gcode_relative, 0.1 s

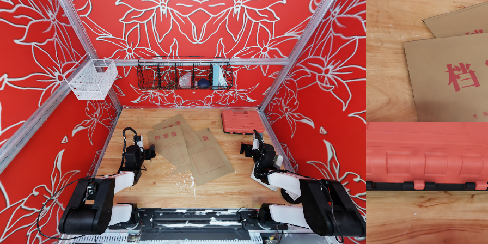R 360 -336 89, 89 -16 -42, -13 -99 10, 97. L 354 295 72, 89 -1 -46, 3 -99 9, 97. Camera -59 63 787, 65 1 -76, 0 -100 -1

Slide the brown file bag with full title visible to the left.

T1 G91 G1 X-1.7 Y10.3 Z0.0 A0.5 B1.3 C0.6 S76.0
T2 G91 G1 X-2.9 Y-1.8 Z-0.1 A-0.5 B1.4 C0.0 S76.1
